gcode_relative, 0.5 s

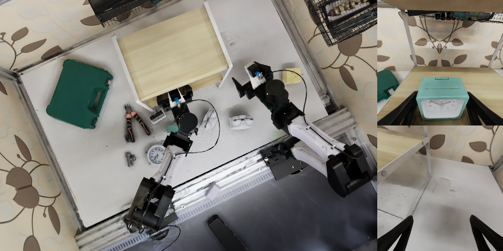R 338 -266 102, 88 10 -47, 15 -98 9, 94. L 411 12 183, 99 -6 -9, -6 -100 0, 78. Camera 203 41 1104, 5 -3 -100, -43 -90 0

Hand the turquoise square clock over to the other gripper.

T1 G91 G1 X-31.6 Y44.6 Z27.9 A-4.0 B6.1 C9.3 S87.1
T2 G91 G1 X-43.6 Y4.5 Z3.9 A-0.1 B-0.3 C-0.6 S77.6
